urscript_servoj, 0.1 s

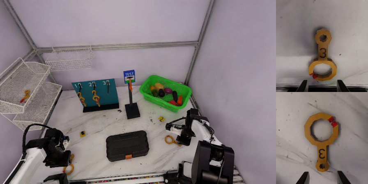R joints -20 72 41 -56 -10 -78, 192 -335 55, 9 14 -99, 85 -52 1, 38. L joints 6 53 34 -70 0 5, 117 316 59, 1 0 -100, 0 -100 0, 37. Camera -126 -65 822, 69 -5 -72, -8 -100 -1
servoj([-0.3526, 1.2524, 0.7076, -0.9687, -0.1793, -1.3541]) # right
rq_move(149) # right
servoj([0.0979, 0.9171, 0.5850, -1.2198, 0.0077, 0.0955]) # left
rq_move(153) # left

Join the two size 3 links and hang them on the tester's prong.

servoj([-0.3099, 1.2868, 0.6587, -0.8869, -0.1870, -1.3285]) # right
servoj([0.0752, 1.0225, 0.5594, -1.0934, 0.0062, 0.0824]) # left
rq_move(150) # left
